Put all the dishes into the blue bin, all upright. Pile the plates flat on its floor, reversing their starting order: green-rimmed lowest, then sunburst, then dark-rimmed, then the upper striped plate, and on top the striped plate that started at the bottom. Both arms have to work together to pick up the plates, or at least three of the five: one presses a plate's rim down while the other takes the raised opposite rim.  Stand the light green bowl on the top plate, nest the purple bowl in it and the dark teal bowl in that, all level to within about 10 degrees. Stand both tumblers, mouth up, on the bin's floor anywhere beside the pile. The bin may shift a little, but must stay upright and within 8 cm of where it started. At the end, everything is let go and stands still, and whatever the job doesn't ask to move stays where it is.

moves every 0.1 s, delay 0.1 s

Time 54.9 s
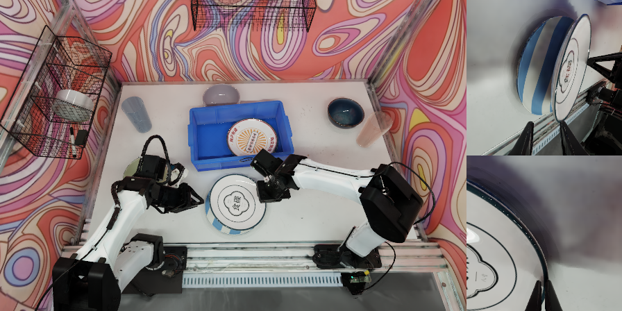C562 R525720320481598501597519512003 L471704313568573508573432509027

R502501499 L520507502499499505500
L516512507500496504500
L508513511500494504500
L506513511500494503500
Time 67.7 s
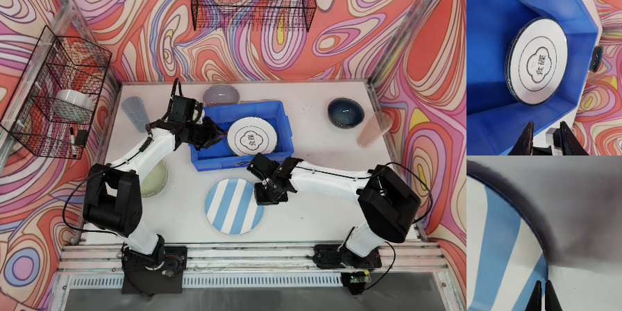C562 R523720318482598501598518508003 L489690366567567532561425526027

L486501451496513502500
L486503450497513502500
L486504451497513501500
L486505451496513500500
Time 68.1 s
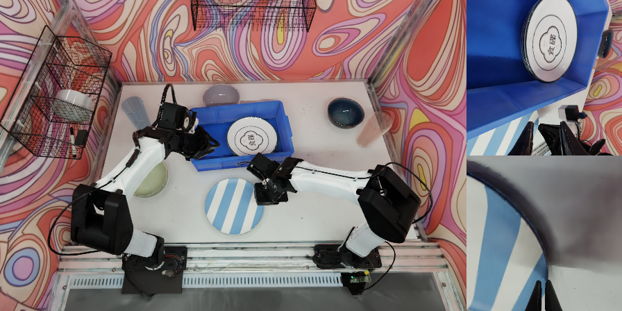C562 R523720318482598501598518508003 L483689354566570527567429522027

L487505452496514499500
L487505452496514498500
L488506450496514497500
L489510451496513496500
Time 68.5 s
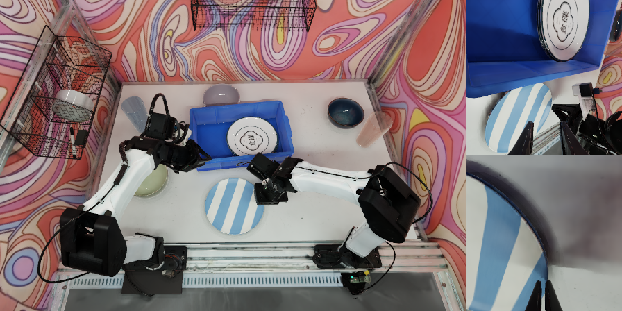C562 R523720318482598501598518508003 L476689342566573521571431518027

L490514452496513495500
R500504500 L491521455496512494500
R500508501 L493526458497512493500
R500510500 L495529462498511493500
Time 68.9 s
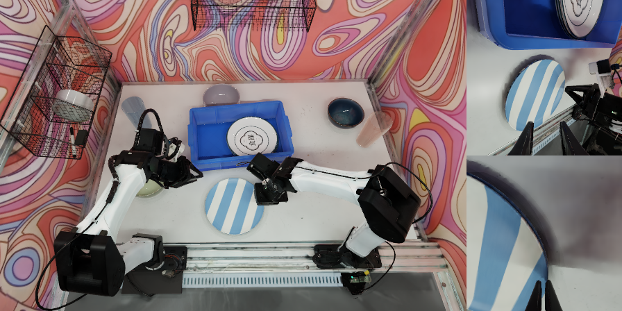C562 R523720318482598501598518508003 L470694329566573515572432514027

R500511500 L498527468499511492500
R501510499 L501518478500509492500
R501511498 L503515482500508492500
R501511497 L504513484500507492500
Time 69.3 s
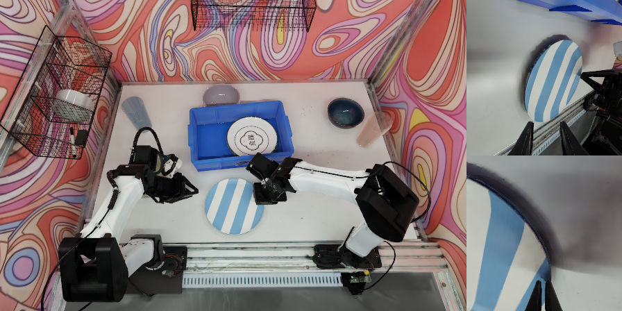C562 R522721319481598502598519508003 L466703321568573510572432511027

R501511497 L504513484500506492500
R502510497 L504510487500505493500
R502510498 L504507490501505493500
R502510498 L505505492501504493500
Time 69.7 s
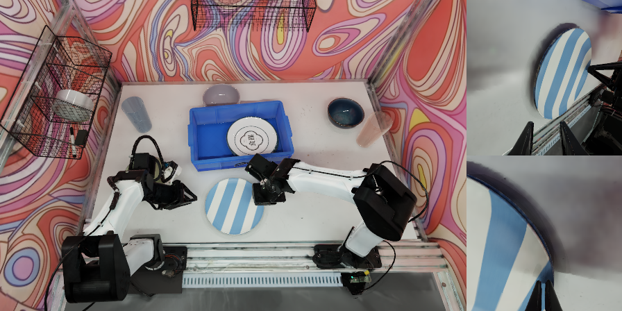C562 R521722319481598502598519509003 L465708317569572508572431509027

R501510497 L505505492500504492500
R501509497 L506505491499504492500
R502509497 L506505491499504492500
R502509498 L506505491498503492500
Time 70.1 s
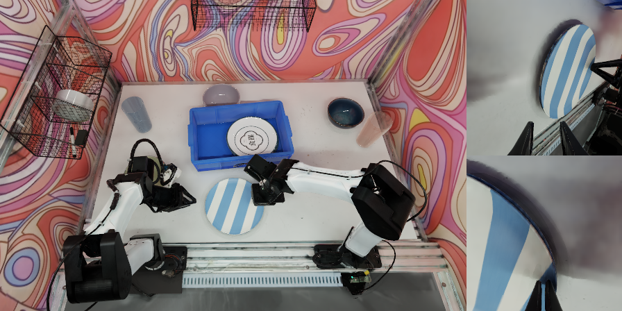C562 R520722319481598502598519509003 L464710315569572508572431507027

R503509498 L507503492498503492500
R503508498 L508500494498502493500
R504508498 L508498495498502493500
R504508498 L508498495498502493500
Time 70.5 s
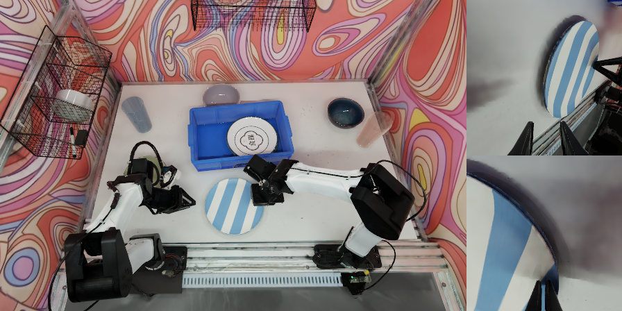C562 R520722319481598502598519509003 L463712315569572507572431506027

R504508498 L508498495498502493500
R505507497 L508498495498502493500
R505507497 L507498495498501493500
R506507497 L505498497498501495500
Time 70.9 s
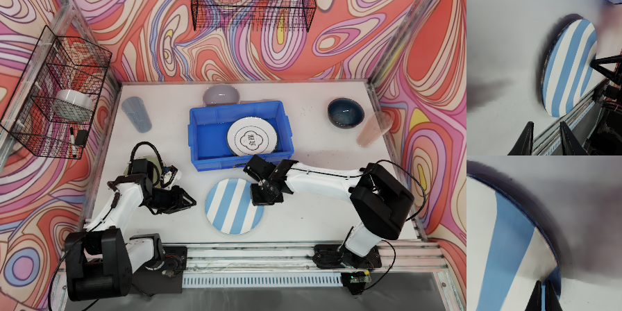C562 R519723319480598502598520508003 L464712314571570506570429506027

R506506497 L504498498499501497500
R506506496499500497500 L502499499
R506506497499500497500
R507506497499500497500
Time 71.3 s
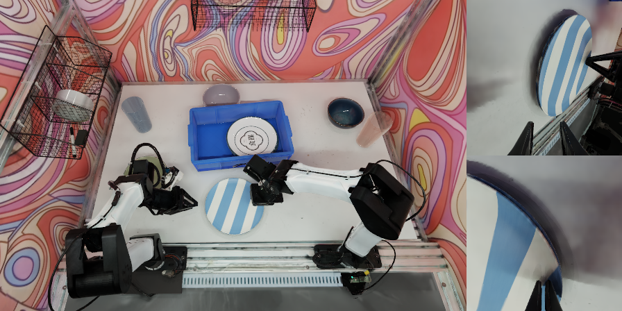C562 R519723319479598502597521508003 L465711313574567505567426506027

R507506497499500497500
R507506497499500497500
R507506496499500497500
R507495497499500497500
R507483497499500497500
R511473497499500497500
R515463498
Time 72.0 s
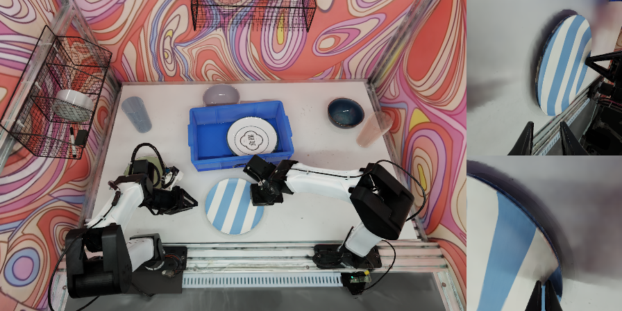C562 R520723319480598501598520508003 L465711313574567505567426506027

R510464501
R503468504502500502500
R498475507503500504500
R497480508503500504500
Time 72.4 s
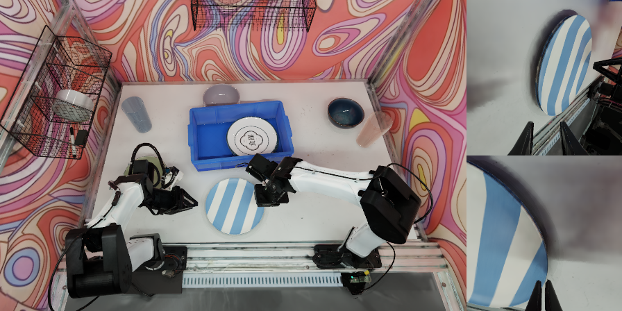C562 R524718316486599498599515508003 L465711313574567505567426506027

R496480508504500504500
R495480509504500505500
R494482508504499505500
R495488506503499504500
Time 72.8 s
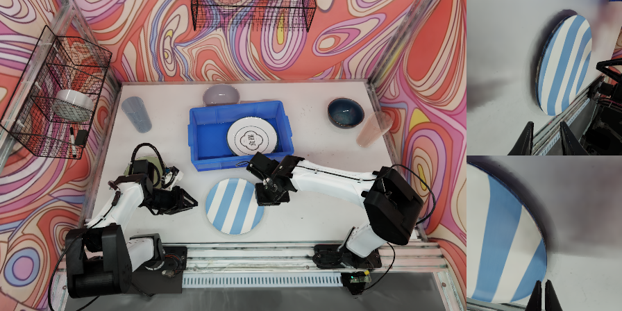C562 R524716317484599500598516507003 L465711313574567505567426506027

R498495503
hold
hold
R500506500
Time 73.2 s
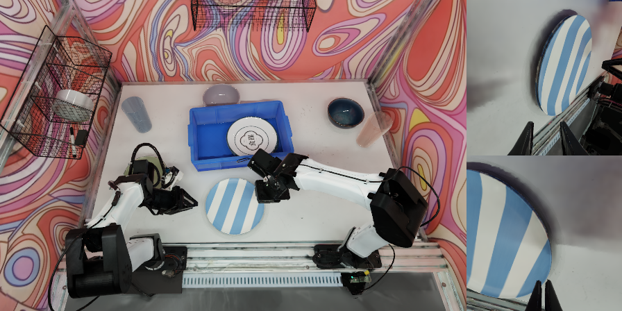C562 R523713318482598502598518509003 L465711313574567505567426506027

R500511500
R501514501
R502516500
R503518499
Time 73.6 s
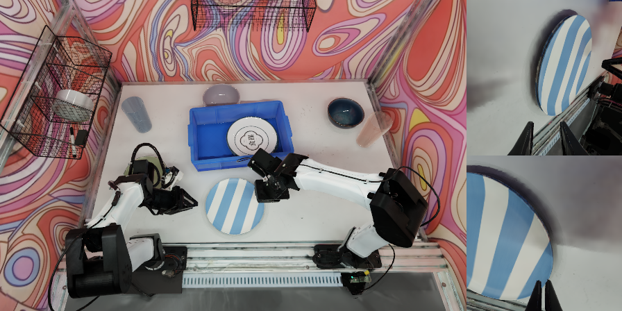C562 R523714319481598503598519509003 L465711313574567505567426506027

R502519498
R502520498
R503522497
R503520497
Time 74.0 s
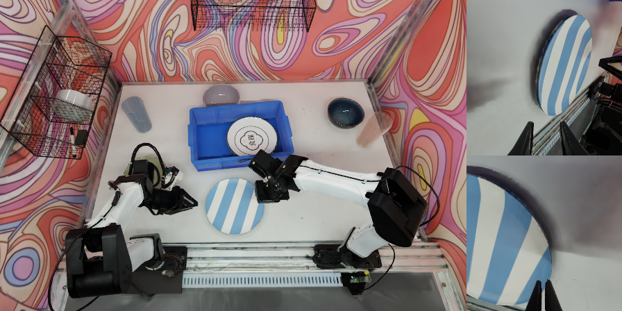C562 R523716319480598503598519509003 L465711313574567505567426506027

R503516497
R502513498
R503513497
R503513497498501498500
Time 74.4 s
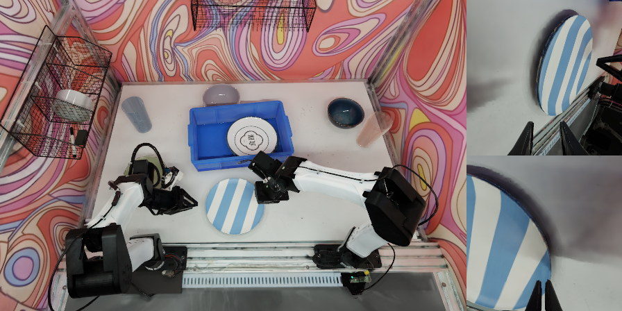C562 R523717319480598503598520509003 L465711313574568505567426506027

R503513496498501498500
R503511497498500498500
R502506498
hold
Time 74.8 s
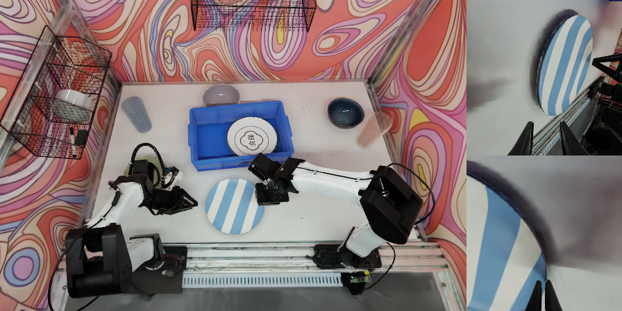C562 R524720318482598502598518509003 L465711313574568505567426506027

hold
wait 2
R500503499
R500506499
R500506499
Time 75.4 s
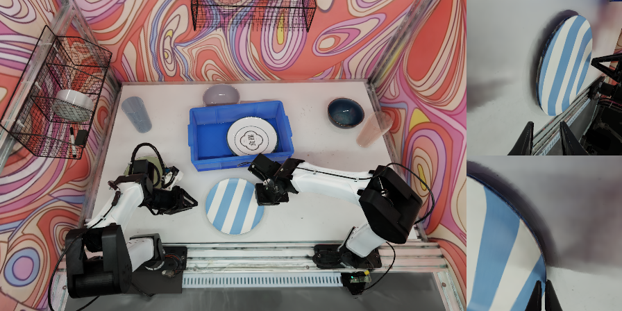C562 R524721318482598502598518509003 L465711314574568505567426506027

R499506500
R498505500
R497506500
R496507499
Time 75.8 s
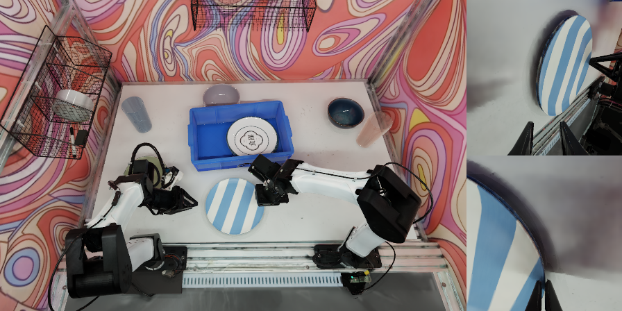C562 R524722318482598502598518509003 L465711314574568505567426506027

R494509499
R493510499
R494510499
R495509499
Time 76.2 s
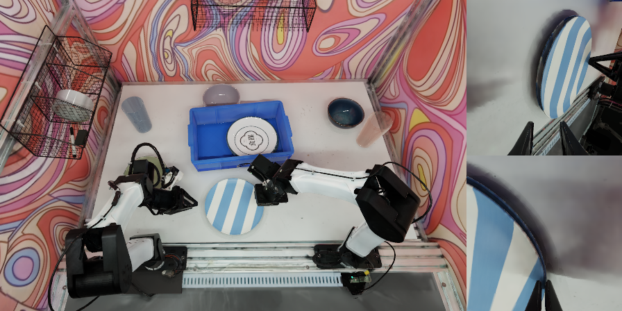C562 R523722319481598502598519509003 L465711314574568505567426506027

R496508499
R497508498
R497508498
R497507498
R498507498
R498507498
R497507498
R497507498
R498507498
R498507498
R497507498
R495509498
R493510498
R493510498
R493510498
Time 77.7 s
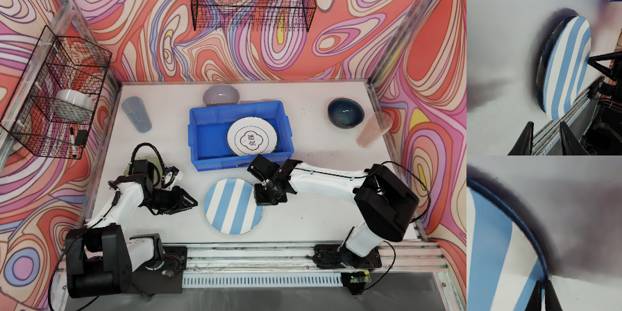C562 R522723319481598502598519508003 L465711314573568505567426506027

R494510497
R494510497
R494510497
R494509497
R494509497
R494510497
R494510497
R495510497
R494509497
R494510497
R494510497
R492511497
R489512497
R490512497
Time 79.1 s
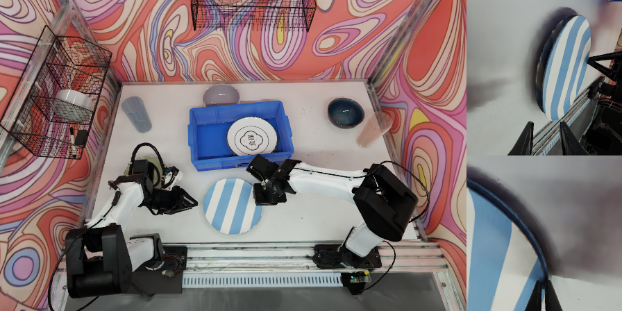C562 R522723319481598502598519508003 L465711314573568505567426506027

R492512497
R494512496
R495512496
R495511496
R495511496
R495511496
R495511496
R495512496
R495511496
R495511496
R495511496
R495512496
R495500496
R495488496
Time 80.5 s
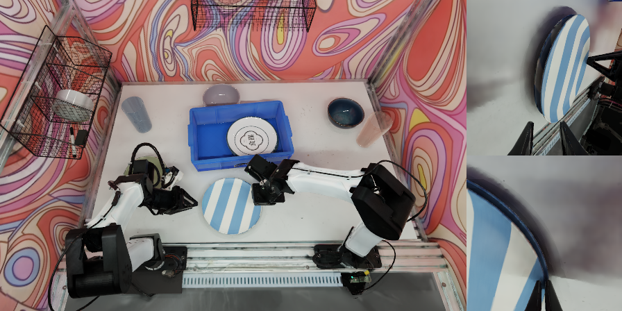C562 R521723319481598502598519508003 L465711314573568505567426506027

R497478497
R500471497
R503473498
R505476499
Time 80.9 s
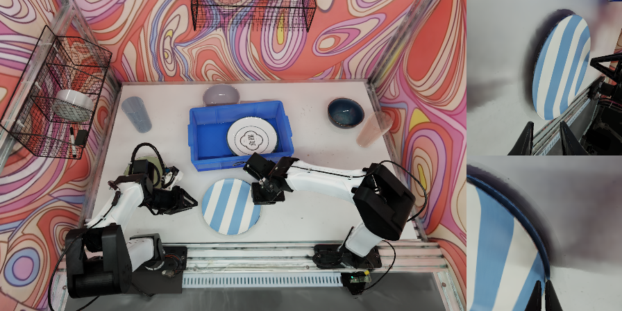C562 R521720319483599501598517508003 L465711314573568505567426506027

R507481499
R506484500
R507485501
R505487501
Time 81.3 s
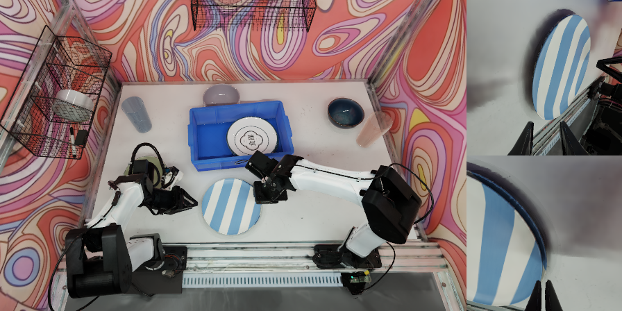C562 R523716318483599501598517508003 L465711314573568505567426506027

R503489500
R501491499
R500491499
R500491499
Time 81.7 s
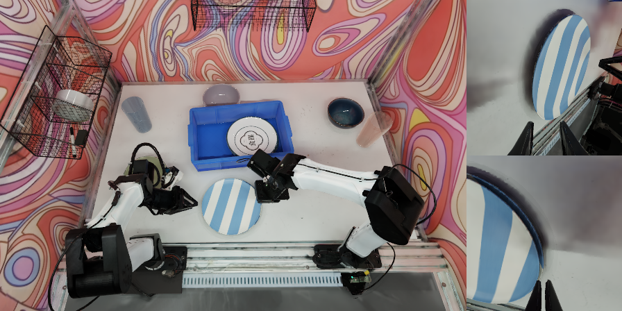C562 R523716319483599501598517508003 L465711314573568505567426506027

R500491499
R500492499
R499494500
R499496500
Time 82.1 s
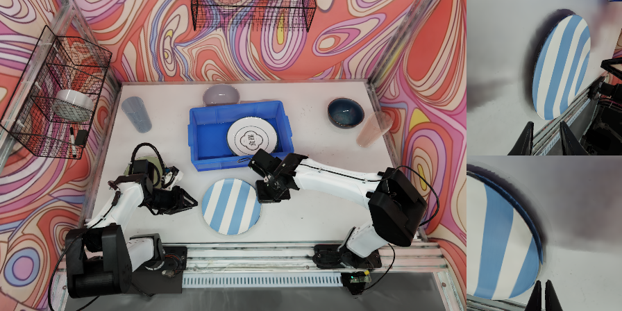C562 R524714318483598501598517508003 L465711314573568505567426506027

R498498500
R498499501
R498499501
R497499501
R498499501
R498499501
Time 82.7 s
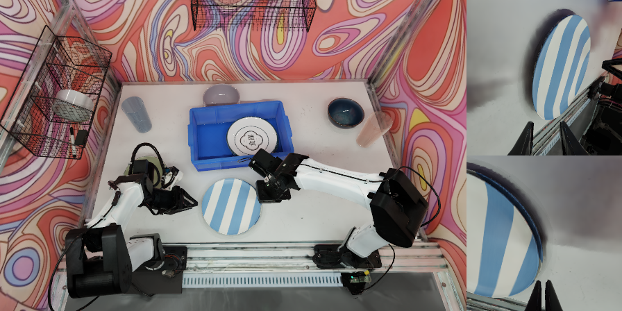C562 R524714318482598501598517509003 L465711314573568505567426506027

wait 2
R495505500
R491509500
R489512500
R490513499
R493515499
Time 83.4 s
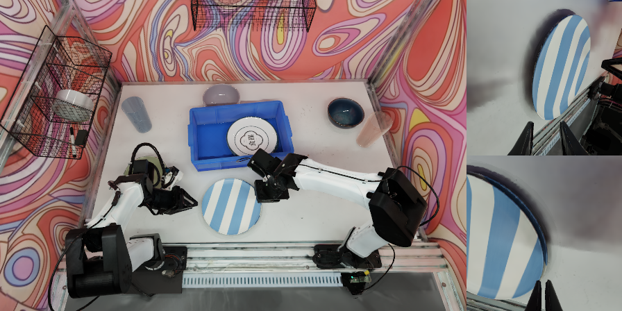C562 R522714319481598502598519509003 L465711314573568505567426506027

R496515499
R497516499
R499518498
R501520496498501497500
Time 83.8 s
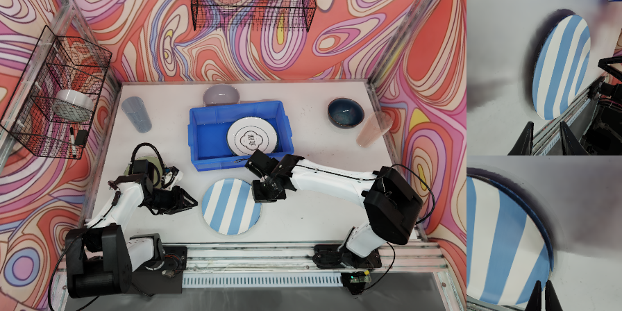C562 R520716319480598503598520510003 L465711314573568505567426506027

R503519495498501497500
R505517494498501497500
R505515494498501497500
R505514494498501497500
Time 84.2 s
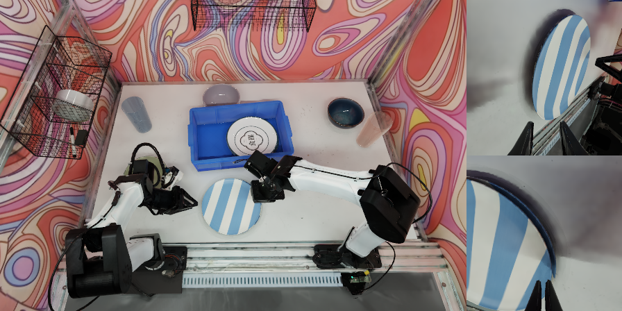C562 R519717320479598503597520510003 L465711314573568505567426506027

R505513494498501497500
R506514494497501496500
R505512494497501496500
R503508497498501497500
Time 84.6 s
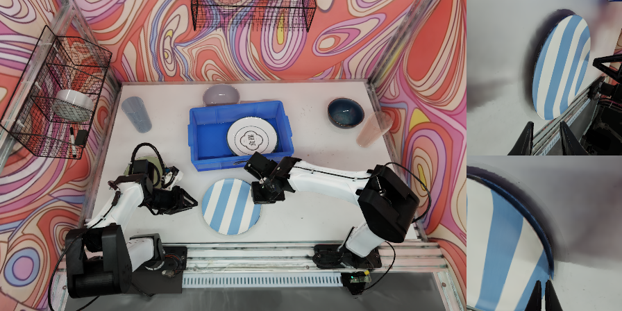C562 R520719319481598502598519509003 L465711314573568505567426506027

R502503498
hold
hold
hold
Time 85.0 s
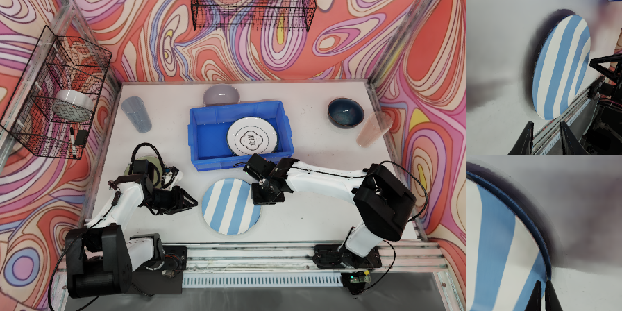C562 R521720318482598501598518508003 L465711314573568505567426506027

R501503500
R501506500
R500508500
R499508501
R496506501
R495507501
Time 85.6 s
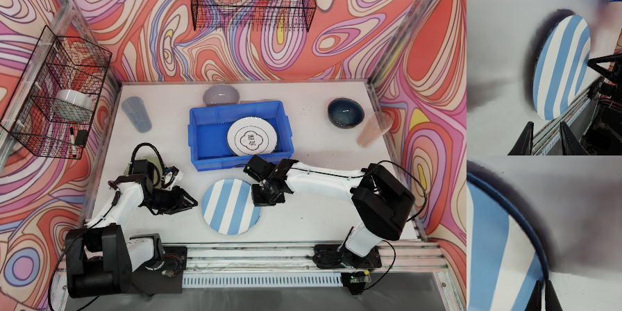C562 R521722318483598501598517508003 L465711314573568505567426506027

R493509501
R492510501
R493510501
R495508501
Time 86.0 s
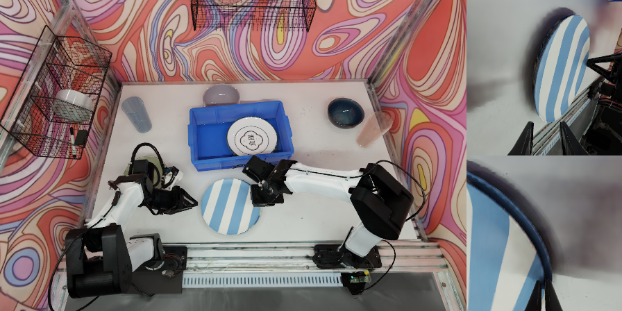C562 R520722318482598501598518508003 L465711314573568505567426506027

R496507501
R496507501
R496507501
R496507501
R496507501
R496507501
R496507501
R496507501
R496507501
R496507501
R496507501
R494508501
R491509500
R491509500
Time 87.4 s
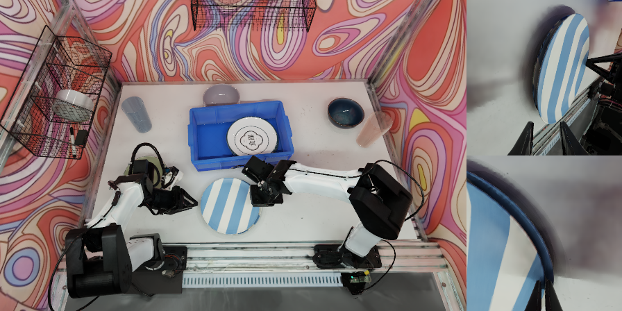C562 R520723318482598501598518507003 L465711314573568505567426506027

R493509501
R495508501
R496508501
R496508501
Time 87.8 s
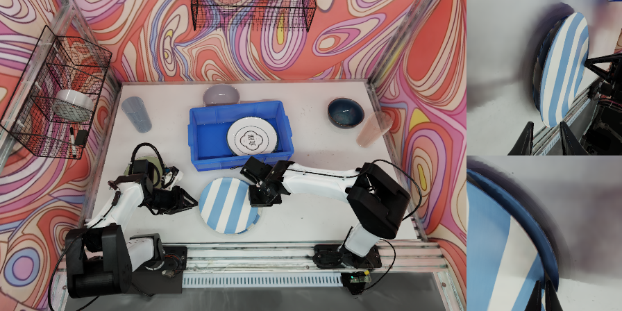C562 R518723318482598502598518507003 L465711314573568505567426506027

R496508501
R496508501
R496508501
R496508501
R496508501
R496508501
R496508501
R496508501
R494509501
R491510500
R492510501
R493510500
R496510500
R497510500
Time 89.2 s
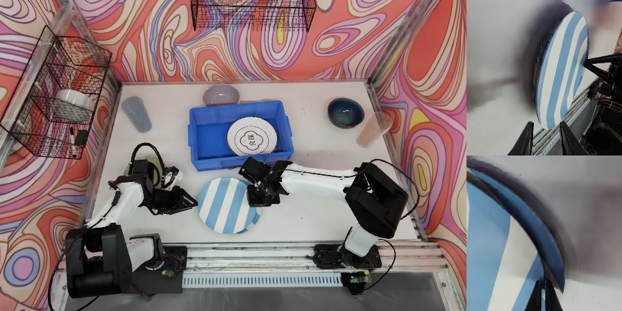C562 R517723318482598502598518508003 L465711314573568505567426506027

R497510500
R497510500
R497510500
R497510500
R497510500
R497510500
R497510500
R497510500
R497510500
R497510500 L495506501500500494500
R497510500 L491512503501500488500
R497510500 L500515503501500488500
R497510500 L513513500503503491500
R497510500 L519505499507504494500
